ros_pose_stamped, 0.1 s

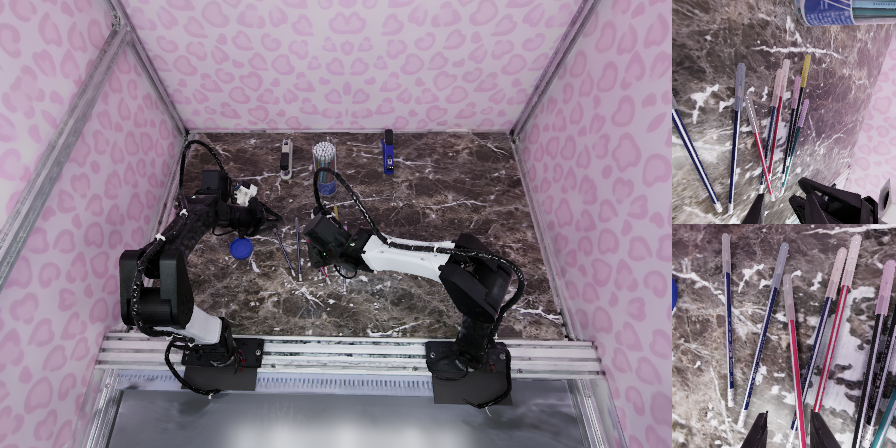R 251 69 79, 40 39 -83, 36 -90 -24, 24. L 316 186 121, 26 -72 -65, 22 -61 76, 25. Camera -163 -3 963, 49 3 -87, 2 -100 -2
right_pose: {position: {x: 0.2505, y: 0.0695, z: 0.0789}, orientation: {x: -0.944, y: -0.149, z: -0.240, w: 0.167}}
right_gripper: {position: 0.0238}
left_pose: {position: {x: 0.3162, y: 0.1865, z: 0.1208}, orientation: {x: 0.895, y: 0.156, z: 0.071, w: 0.412}}
left_gripper: {position: 0.0248}

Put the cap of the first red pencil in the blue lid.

right_pose: {position: {x: 0.2686, y: 0.0776, z: 0.0634}, orientation: {x: -0.944, y: -0.185, z: -0.248, w: 0.117}}
right_gripper: {position: 0.0240}
left_pose: {position: {x: 0.3125, y: 0.1946, z: 0.1194}, orientation: {x: 0.898, y: 0.143, z: 0.056, w: 0.411}}
left_gripper: {position: 0.0236}
